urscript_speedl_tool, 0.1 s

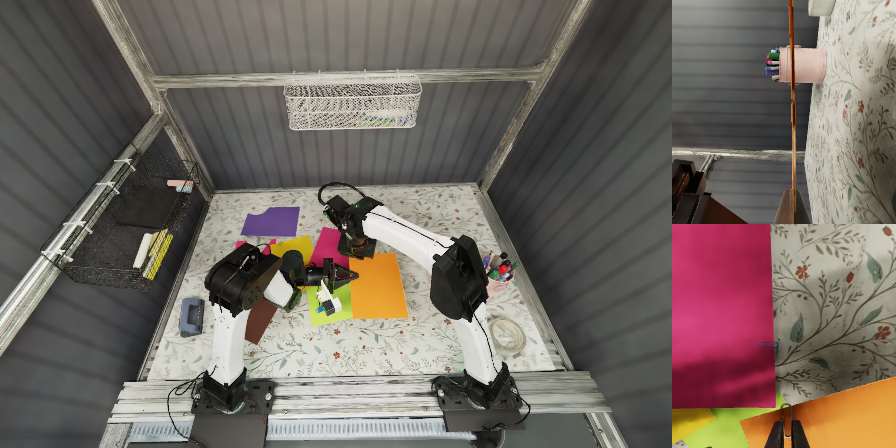R 44 710 437, 5 98 20, 97 1 -26, 6. L 31 720 369, 100 2 1, -2 100 -6, 0. Camera 821, -2 79 62, 100 3 0

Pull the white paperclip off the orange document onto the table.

speedl(in_tool([0.001, -0.005, -0.006, 0.07, 0.04, 0.02]), a=5) # right
rq_move(255) # right
speedl(in_tool([0.000, 0.000, 0.000, 0.00, 0.00, 0.04]), a=5) # left
rq_move(255) # left
